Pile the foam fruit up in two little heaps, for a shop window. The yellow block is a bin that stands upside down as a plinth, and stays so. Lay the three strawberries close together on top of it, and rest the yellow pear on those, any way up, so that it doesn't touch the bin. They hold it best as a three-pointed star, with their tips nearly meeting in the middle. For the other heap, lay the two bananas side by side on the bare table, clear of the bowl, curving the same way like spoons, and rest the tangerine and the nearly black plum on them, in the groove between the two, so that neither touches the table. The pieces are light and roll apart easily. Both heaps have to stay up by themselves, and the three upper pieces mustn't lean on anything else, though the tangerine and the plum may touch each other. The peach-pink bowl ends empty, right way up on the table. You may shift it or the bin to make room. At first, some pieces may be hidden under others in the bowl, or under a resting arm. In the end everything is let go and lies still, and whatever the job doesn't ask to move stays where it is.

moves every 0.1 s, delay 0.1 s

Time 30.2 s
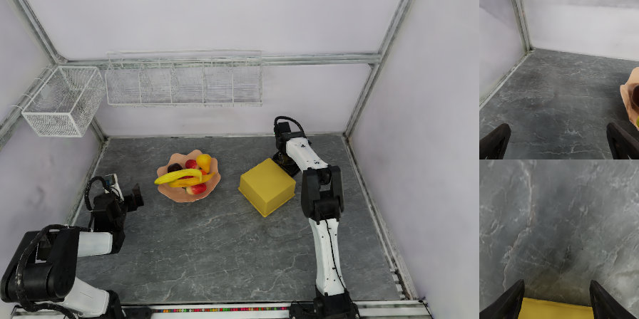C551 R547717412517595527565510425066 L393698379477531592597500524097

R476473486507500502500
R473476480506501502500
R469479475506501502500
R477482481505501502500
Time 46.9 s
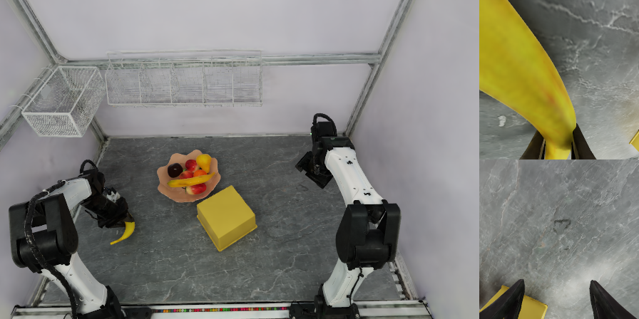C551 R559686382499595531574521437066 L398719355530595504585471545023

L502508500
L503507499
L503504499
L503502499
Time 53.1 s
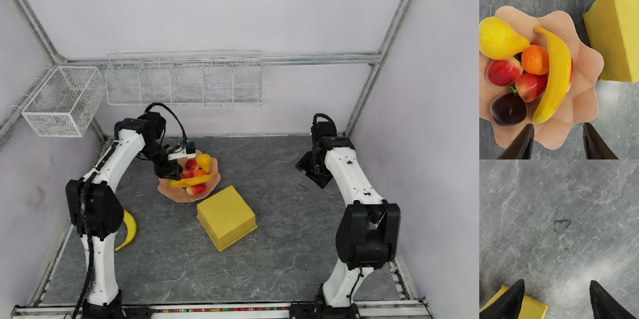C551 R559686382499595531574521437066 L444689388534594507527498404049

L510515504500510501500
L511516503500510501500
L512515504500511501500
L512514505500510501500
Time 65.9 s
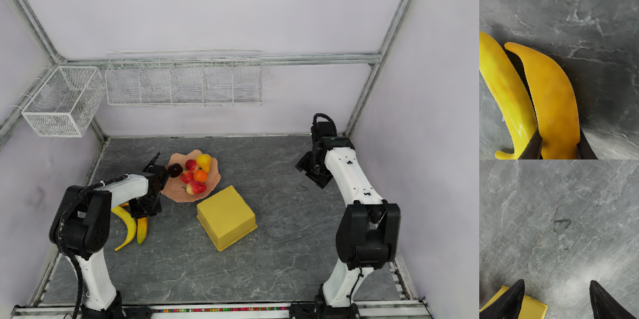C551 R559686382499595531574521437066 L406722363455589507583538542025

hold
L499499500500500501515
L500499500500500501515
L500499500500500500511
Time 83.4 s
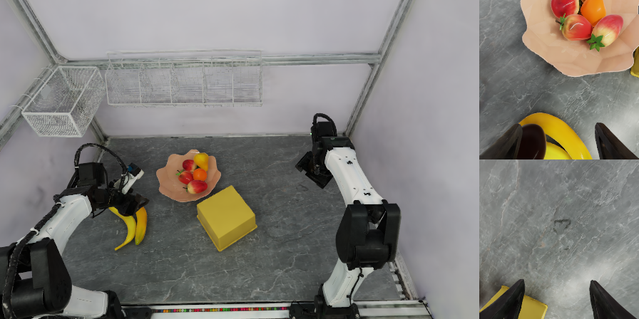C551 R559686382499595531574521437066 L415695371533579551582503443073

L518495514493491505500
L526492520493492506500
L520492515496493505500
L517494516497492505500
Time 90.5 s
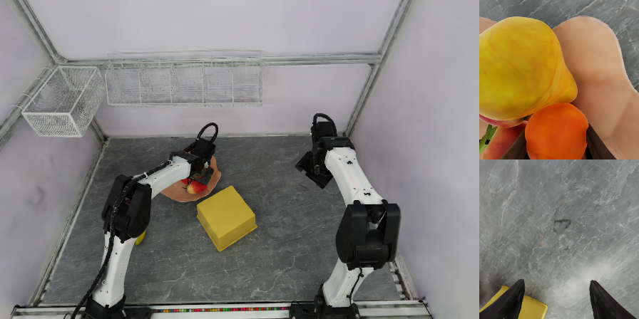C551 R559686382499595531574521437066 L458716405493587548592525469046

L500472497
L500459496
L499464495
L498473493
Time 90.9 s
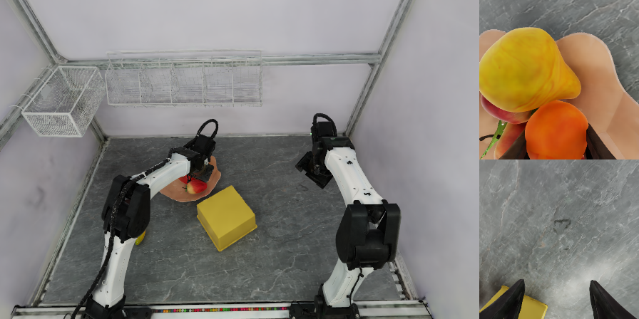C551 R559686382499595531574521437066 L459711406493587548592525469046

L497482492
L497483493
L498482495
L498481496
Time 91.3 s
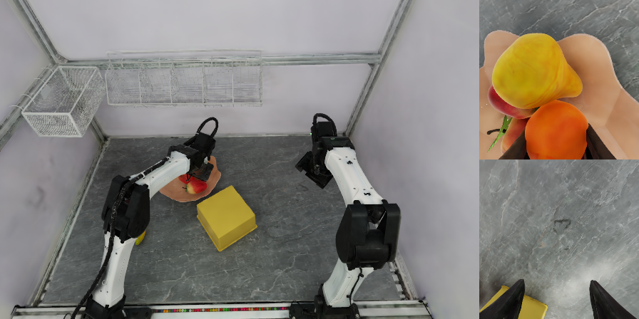C551 R559686382499595531574521437066 L458710405492588546592525469046

L499482497
L499485498
L500493499
hold
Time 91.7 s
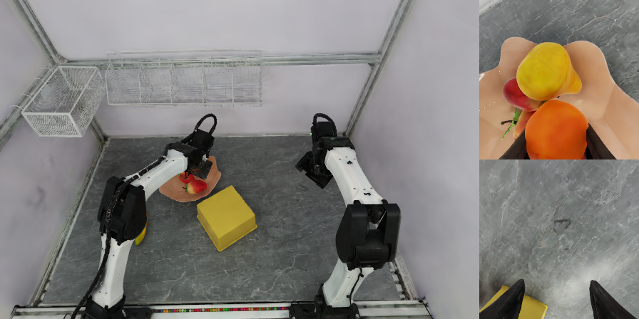C551 R559686382499595531574521437066 L458705405493587548592525470046

L500505499
L500505500
L500505500
L500504500
L500504500
L500504500
L500504500
L500504500
L500504500
L500504500
L500504500
L500504500
L500504500
L500504500
L500504500
L490498490498498497500
L480493481497495493500
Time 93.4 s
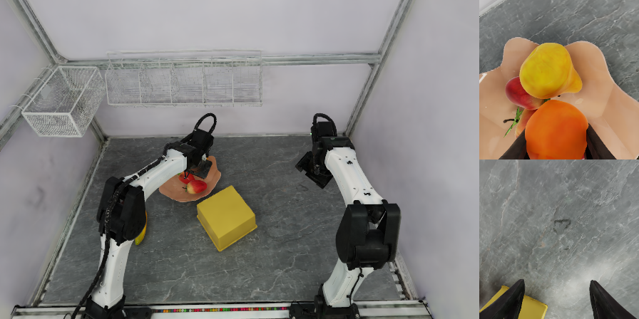C551 R559686382499595531574521437066 L457705404492587548592525470046

L475486473497493491500
L471470474500491487500
L471463476503491485500
L472468474503491484500
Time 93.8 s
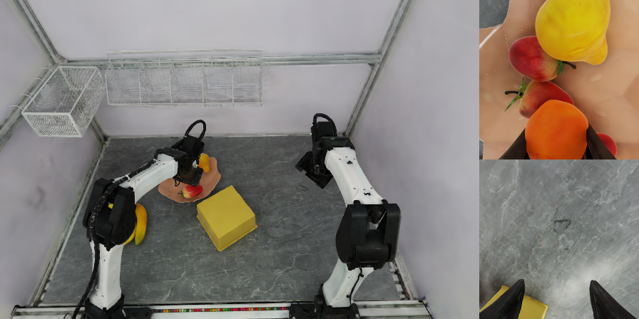C551 R559686382499595531574521437066 L447706394494591541596518476046

L483476482503494487500
L483481481502494487500
L482483480503494487500
L475483473502493486500
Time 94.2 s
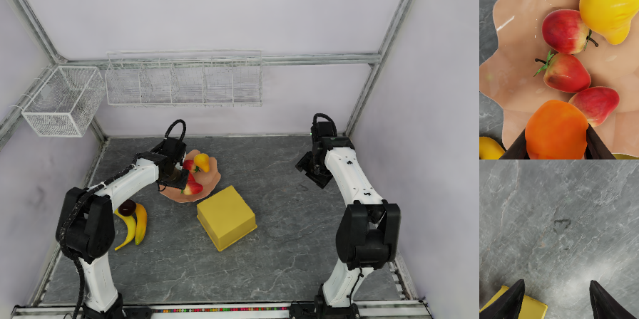C551 R559686382499595531574521437066 L440703387498592540598509483046

L480480482504494488500
L482479484505494488500
L482482482505494487500
L476486473504494486500
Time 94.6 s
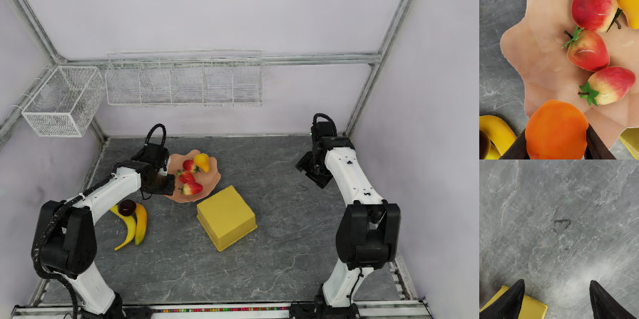C551 R559686382499595531574521437066 L431702380503592540600501492046

L481485481504495488500
L482484482505495488500
L483487482506495488500
L477491474505495487500
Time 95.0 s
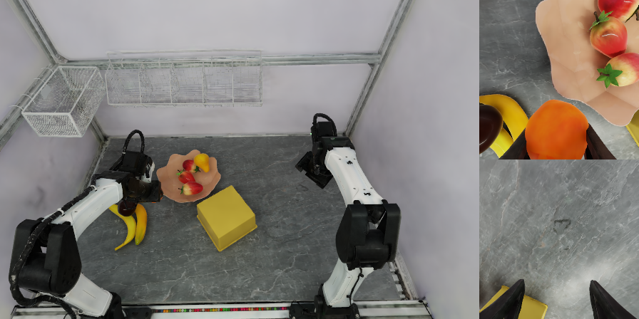C551 R559686382499595531574521437066 L421701371509591541600490501046

L481489481505496489500
L483489483506496489500
L483493482506497489500
L481497476506497488500
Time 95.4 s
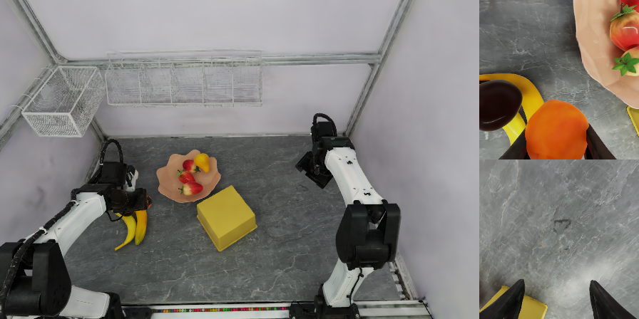C551 R559686382499595531574521437066 L413701364512590542598482510046

L483495481506498490500
L491497488507501492500
L496500494508502493500
L497504495507502493500
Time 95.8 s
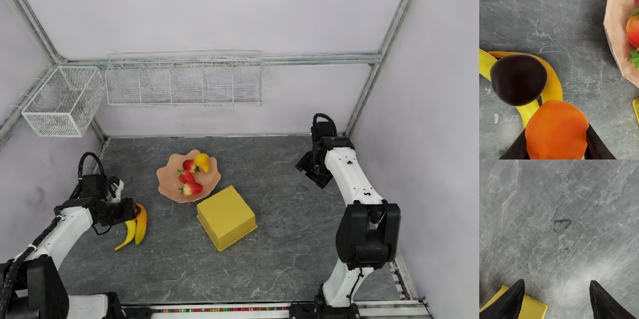C551 R559686382499595531574521437066 L406704357516588544595474518046

L497502497507501494500
L498497500508502495500
L499494502509502496500
L500494501508503497500
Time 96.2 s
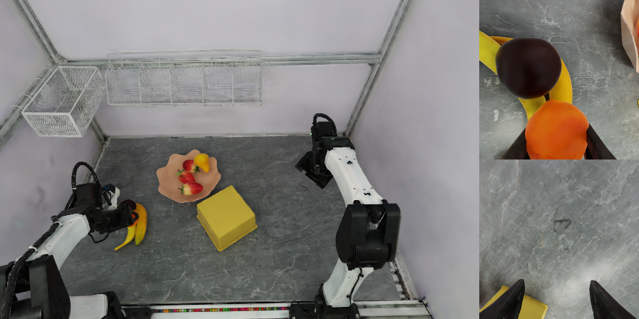C551 R559686382499595531574521437066 L403708354519587545593469521046

L500494501508503497500
L500495501507503497500
L499495501507502497500
L501493502507503498500
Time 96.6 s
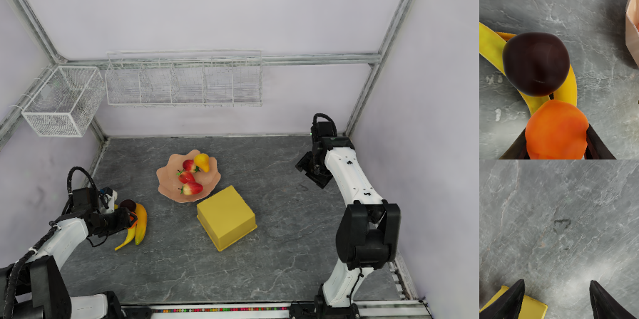C551 R559686382499595531574521437066 L402710352521586547592466521046

L503491503506503499500
L503490504506504499500
L503489504506503499500
L503490504506503499500
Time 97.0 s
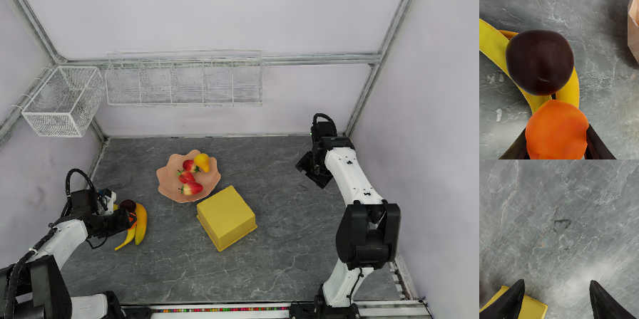C551 R559686382499595531574521437066 L402711352522585548591465521046

L503490504505503499500
L503492503504503500500
L502495501503502500500
L501497501
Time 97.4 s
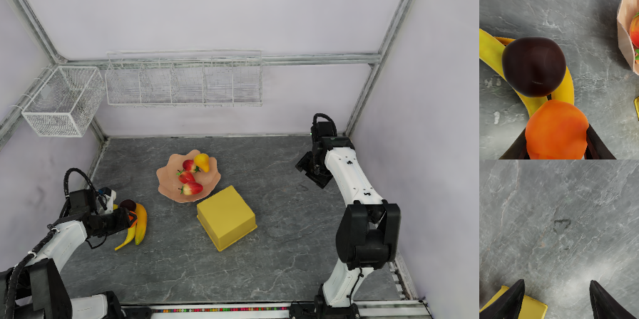C551 R559686382499595531574521437066 L402709353523583551591464518046

hold
hold
hold
hold
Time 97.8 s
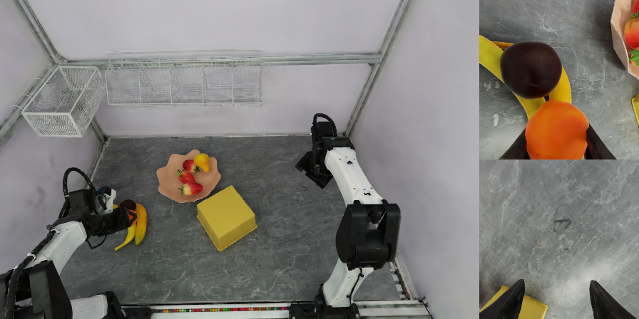C551 R559686382499595531574521437066 L402708353523582552591463517046

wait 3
L500506500
L501510500
L501513500
L501512502
L501511503
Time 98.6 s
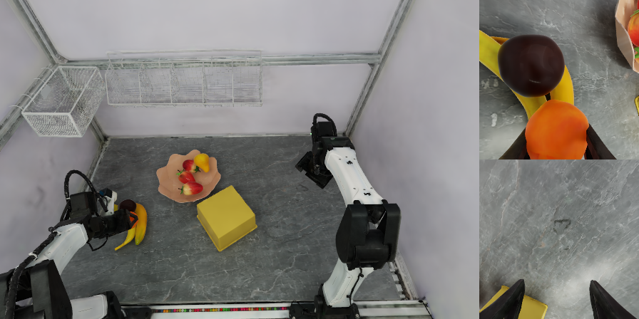C551 R559686382499595531574521437066 L403710353523582552592463517046

L500511503
L500512502
L500511501
L501508501
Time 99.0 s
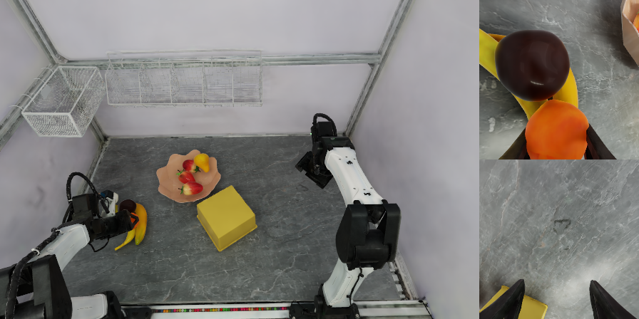C551 R559686382499595531574521437066 L403713353523582552592463517046

L500505502
L500503502
L500504501
L501504500
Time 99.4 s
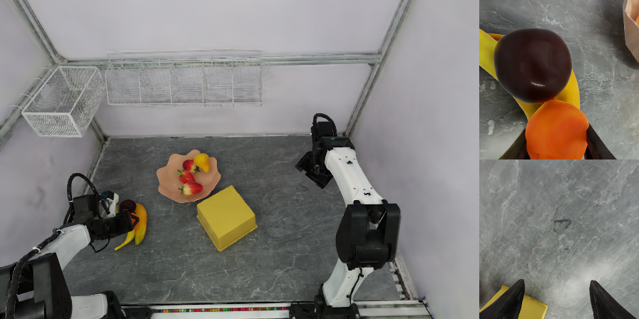C551 R559686382499595531574521437066 L402714353523582553592463516046

L501504500
L500503500
hold
hold
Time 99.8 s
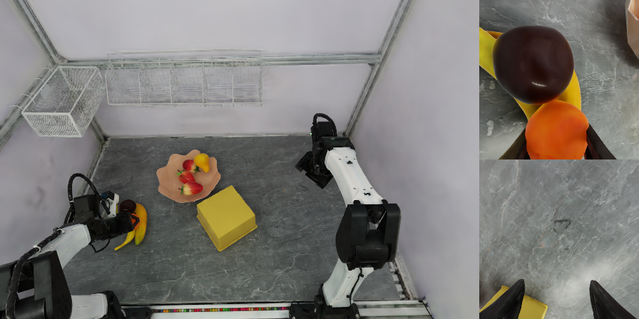C551 R559686382499595531574521437066 L402715353523582552591463517046

hold
hold
L500499500500500500534
L500499500500500500534
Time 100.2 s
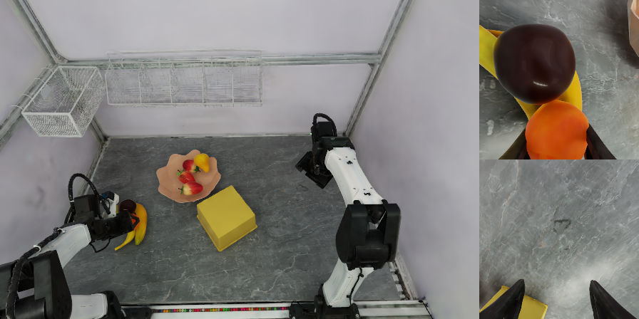C551 R559686382499595531574521437066 L402715353523582552591463518059

L500499500500500500521
hold
hold
hold
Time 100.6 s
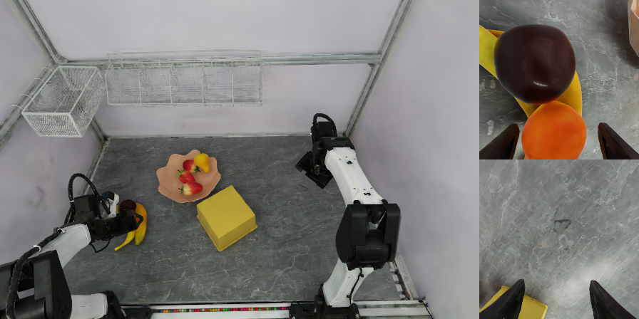C551 R559686382499595531574521437066 L402715353523582552591463518079

L497489493
L494478486
L501461483498499501500
L510448484497499501500
L524455493493498502500
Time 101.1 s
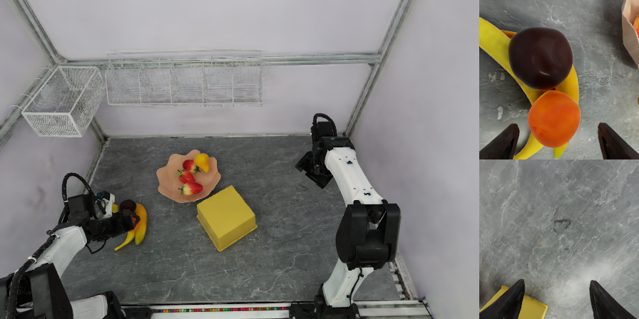C551 R559686382499595531574521437066 L402705351521582553592465518079

L532470497488495502500
L534484501485492502500
L520494499486490502500
L515497506488487504500
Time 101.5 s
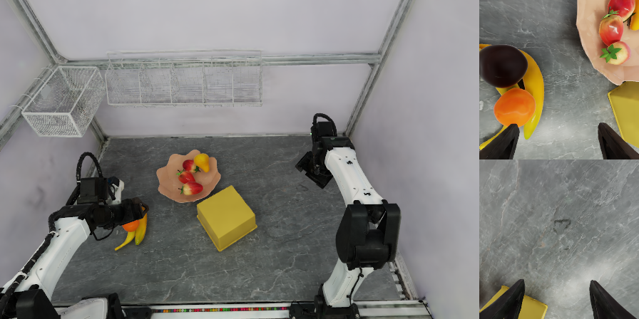C551 R559686382499595531574521437066 L415695354521586547593468518079

L517498513490487505500
L523496521491487507500
L517495517494489506500
L513498519495488507500
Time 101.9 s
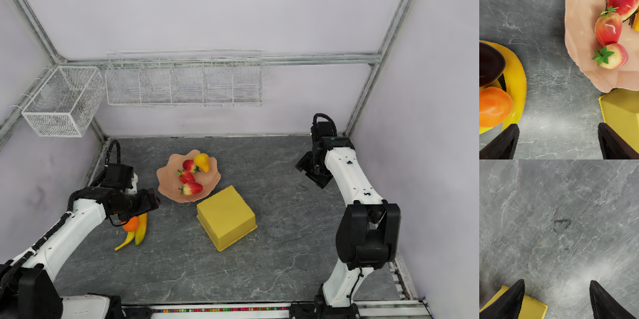C551 R559686382499595531574521437066 L423694359514590541593473526079

L513501521495488508500
L518503527495488509500
L514503521496491507500
L511504521498490508500
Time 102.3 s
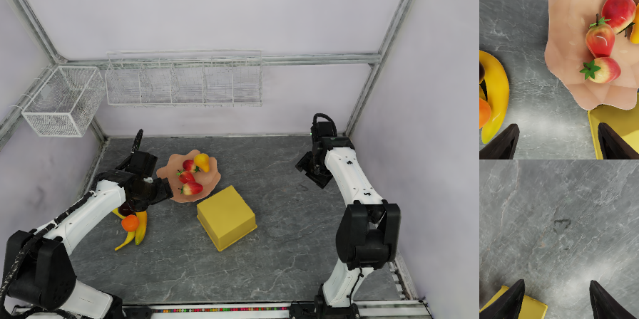C551 R559686382499595531574521437066 L433694368505592538592481534079

L510505523498489509500
L515507530499489510500
L511508522498492509500
L508510521499492509500
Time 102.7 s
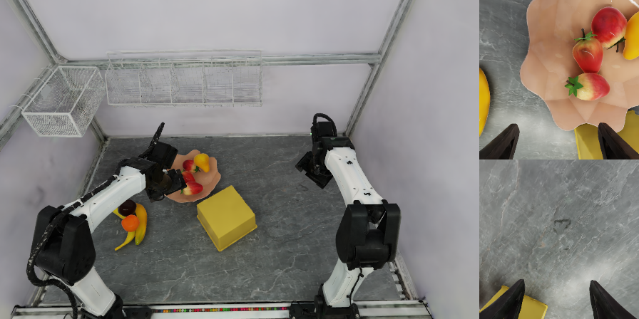C551 R559686382499595531574521437066 L438696376498593538591486540079

L506511524500491510500
L510511530502491511500
L508512523501493510500
L504513517501494510500
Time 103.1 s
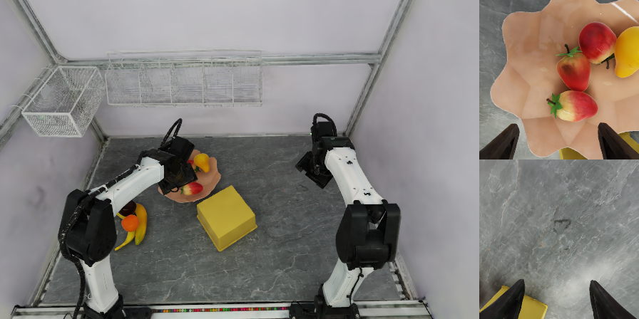C551 R559686382499595531574521437066 L444699386490591539589491545079

L498511514501494509500
L496510516502494508500
L497510513501495507500
L497509510501496507500
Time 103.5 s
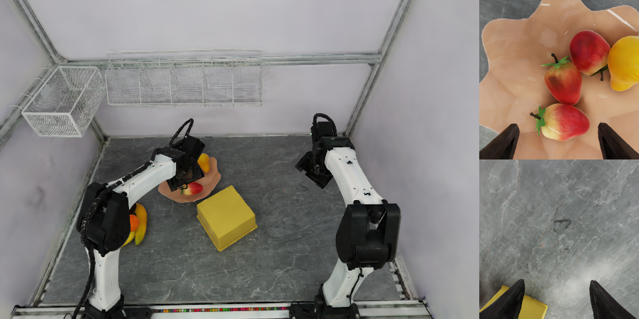C551 R559686382499595531574521437066 L447703391483590540587494548079

L497507509501496506500
L497506508501497506500
L497507507501497506500
L496507507501497506500
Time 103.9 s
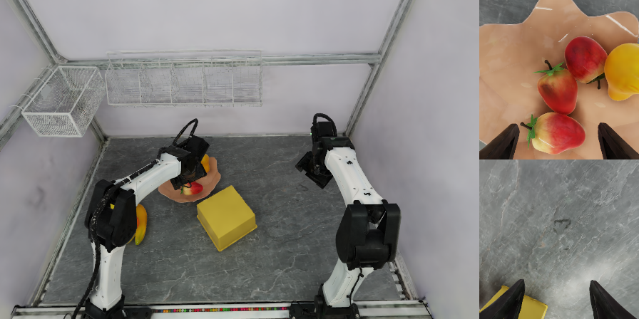C551 R559686382499595531574521437066 L448705395480589542586496550079

L497508507501497506500
L497506506500498505500
L495504504500498504500
L495502501500498504500
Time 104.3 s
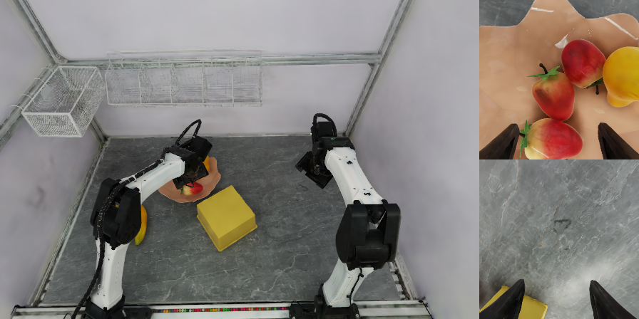C551 R559686382499595531574521437066 L449706396478588542586497551079

L494502500500498504500
L494502500500499504500
L494502500499499503500
L495502500499499503500
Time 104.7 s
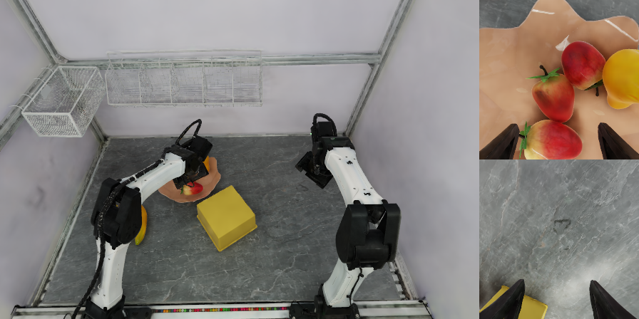C551 R559686382499595531574521437066 L448706396477587543586498551079

L496502499
L497503498
L497502498
L498501499
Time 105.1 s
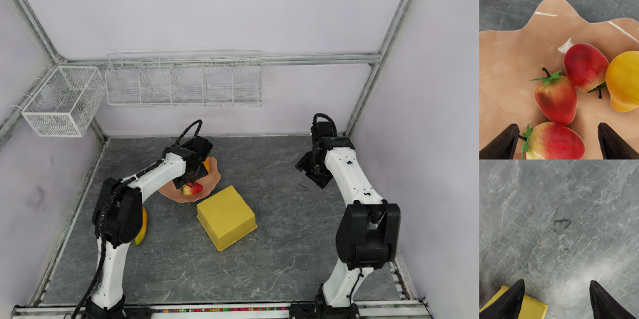C551 R559686382499595531574521437066 L448706397475587542585500552079

hold
hold
hold
hold
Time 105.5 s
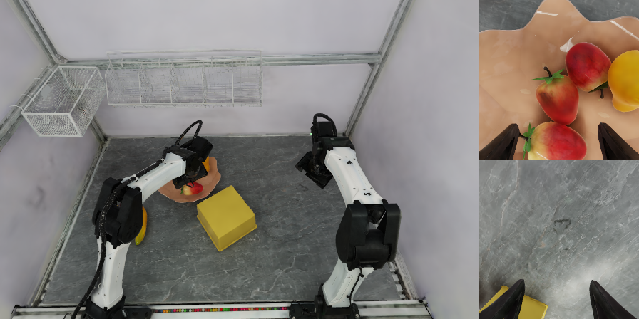C551 R559686382499595531574521437066 L447706396474587542585500552079

L498510505497501504500
L495519511495502509500
L492527514495502509500
L488531512496502507500
L487523508498502504500
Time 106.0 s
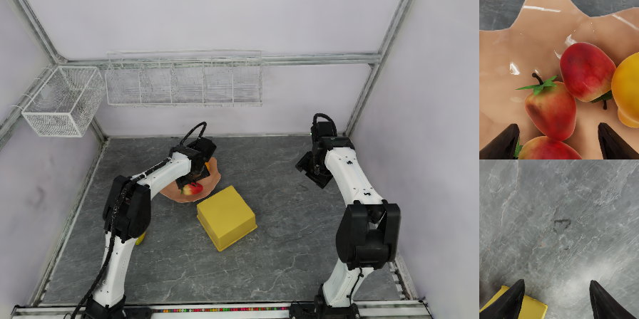C551 R559686382499595531574521437066 L447713399470587539586507551079

L488514511
L492507509
L496506505
L498506501500502501495
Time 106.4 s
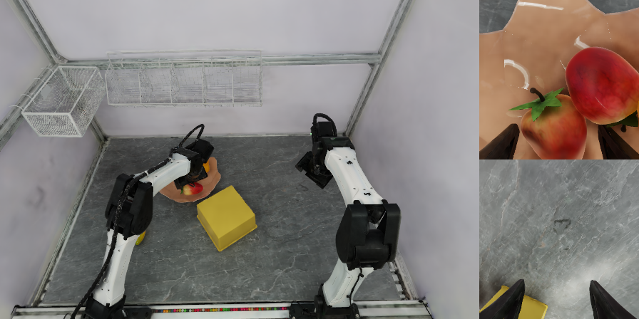C551 R559686382499595531574521437066 L445717402469587538585508551079

L498505500499502501495
L498504500499501501492
L498502501500500501492
L499501501500500500492
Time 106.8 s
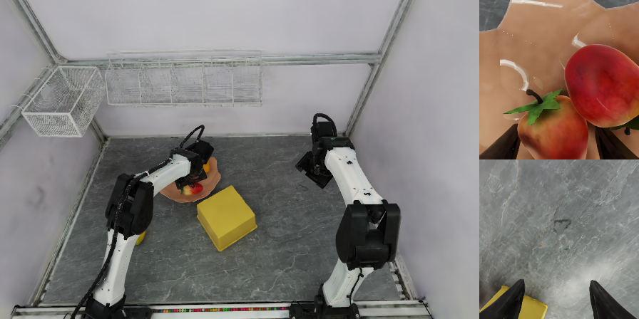C551 R559686382499595531574521437066 L444718402468587538586509550072

L499500500500500500492
L499500500500500500492
L499500499500500500492
L500500499500500500492
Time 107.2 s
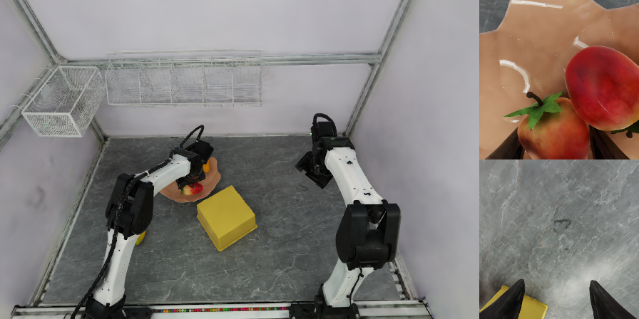C551 R559686382499595531574521437066 L444718402468587539586509550060

L501499500500500500492
L501498500500500500492
L501498500500500500492
L501498500500500500492
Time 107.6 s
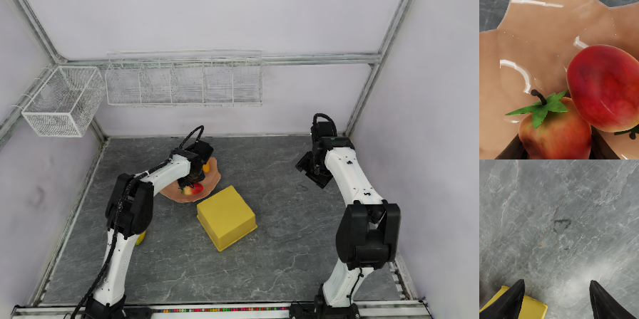C551 R559686382499595531574521437066 L444719402468587538586510550048

L501498500500500500492
L501498500500500500492
L501498500500500500495
L501498500500500500495
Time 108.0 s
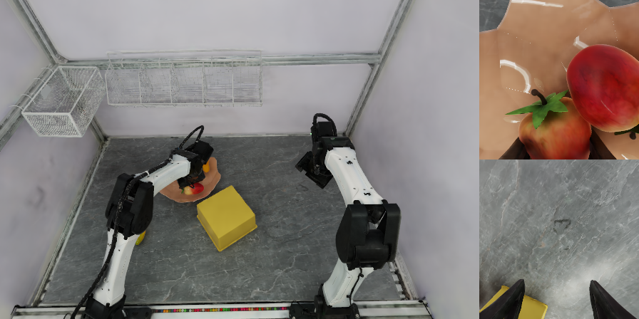C551 R559686382499595531574521437066 L444719402468587538586510550046

L499491500500500500506
L497485501
L494472501
L490461501
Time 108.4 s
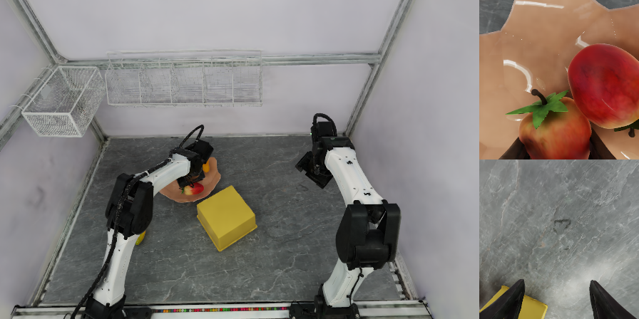C551 R559686382499595531574521437066 L444717402468587537586511550046

L491466501
L493472500
L496478499
L499479500503500498500
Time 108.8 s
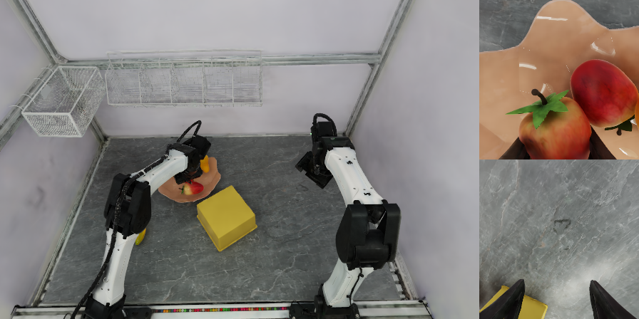C551 R559686382499595531574521437066 L442714402466587536586512550046

L500479501504500498500
L500479502504500498500
L500481502504500498500
L500487501
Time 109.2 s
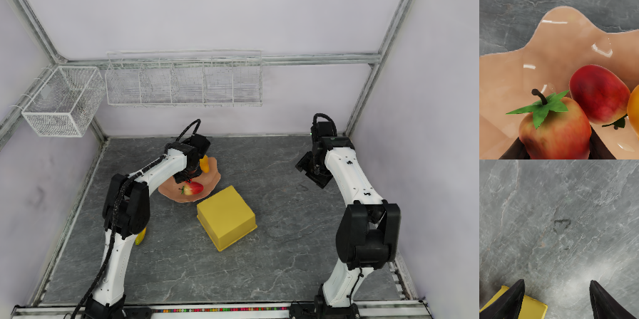C551 R559686382499595531574521437066 L441709402467587538586510550046

L500496501
L499503500
L499505500
L499505500
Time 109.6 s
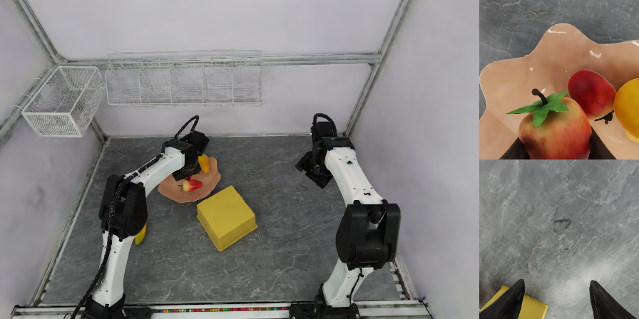C551 R559686382499595531574521437066 L441707402468586539586509550046

L500505500
L501505499
L501505499
L500505499
L501505499
L501505499
L501504499
L501504500
L501504500
L501503500
L501503500
L501503500
L500503500
L513490489499503497500
L525477479498506494500
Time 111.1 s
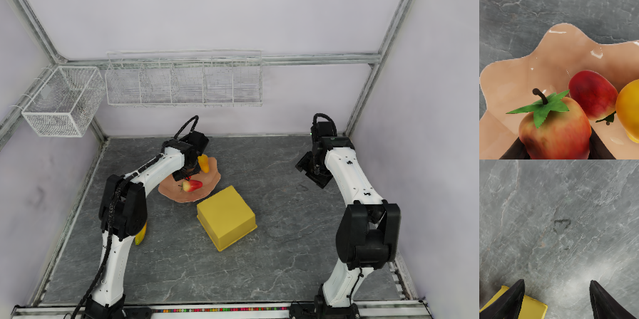C551 R559686382499595531574521437066 L441707402468586539586509551046

L532470471498507492500
L538462466499508491500
L538459465500507490500
L525467474500503492500
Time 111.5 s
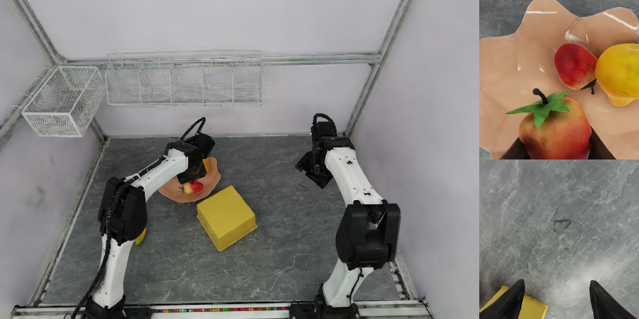C551 R559686382499595531574521437066 L450704396475589539590506543046

L521472474499502493500
L522475471498502493500
L526471467498503492500
L521471473500503493500
